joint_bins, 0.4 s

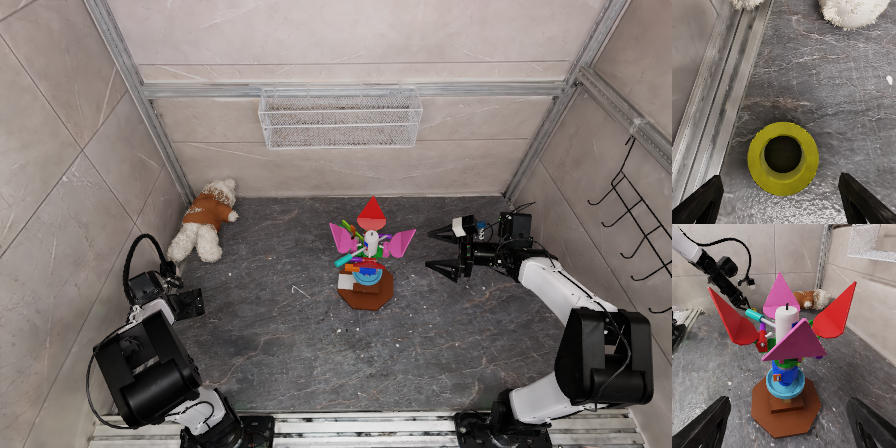R joints -4 88 57 -15 -76 -46, 347 -171 237, 25 95 -17, 97 -25 1, 86. L joints 36 87 40 -11 12 18, 304 480 50, 54 13 -83, 24 -97 1, 84. Camera -122 67 897, 64 -1 -77, -1 -100 0

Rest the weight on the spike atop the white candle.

128 128 128 128 128 128 233 128 139 125 144 128 127 230
